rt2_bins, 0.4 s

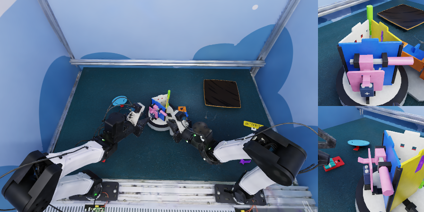R 279 -11 131, 66 71 -23, 73 -68 0, 5. L 296 104 151, 73 -60 -33, -64 -77 -3, 36. Camera -123 27 847, 57 2 -82, 2 -100 0

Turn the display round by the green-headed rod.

0 119 50 118 67 170 122 209 172 84 162 143 150 134 170
